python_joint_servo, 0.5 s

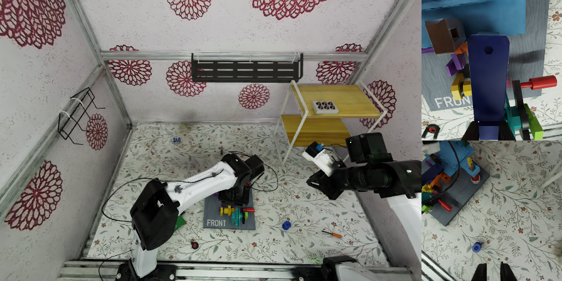R joints 6 65 81 -79 -17 -28, 227 -229 286, 41 32 -85, 62 -78 0, 16. L joints -53 111 93 -71 2 -44, 221 3 124, 0 -5 -100, -17 -98 5, 15. Camera -74 76 833, 65 2 -76, 2 -100 -1
right.servo_j([0.106, 1.131, 1.406, -1.385, -0.300, -0.494])
right.gripper.move(0.016)
left.servo_j([-0.920, 1.930, 1.626, -1.234, 0.042, -0.760])
left.gripper.move(0.015)

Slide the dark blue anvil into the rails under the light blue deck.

right.gripper.move(0.015)
left.servo_j([-0.949, 1.925, 1.620, -1.265, 0.019, -0.817])
left.gripper.move(0.000)
